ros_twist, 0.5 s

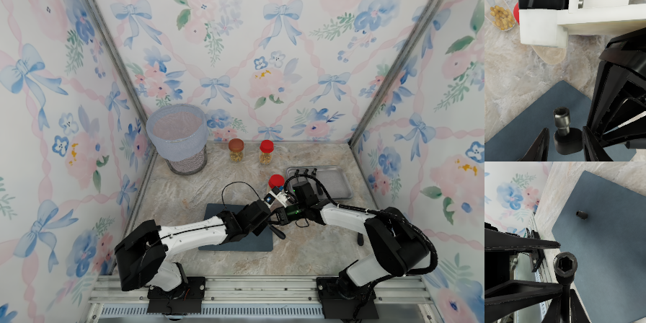R 220 -28 109, -10 89 -45, 45 -36 -81, 10. L 236 2 126, 57 -39 -72, -68 -72 -14, 33. Camera -117 74 901, 63 0 -78, 0 -100 1

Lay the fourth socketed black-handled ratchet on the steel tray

right_twist: {linear: {x: 0.033, y: -0.110, z: 0.003}, angular: {x: -0.31, y: -0.13, z: -0.27}}
right_gripper: {position: 0.000}
left_twist: {linear: {x: -0.016, y: 0.065, z: 0.000}, angular: {x: -0.04, y: 0.02, z: 0.19}}
left_gripper: {position: 0.034}
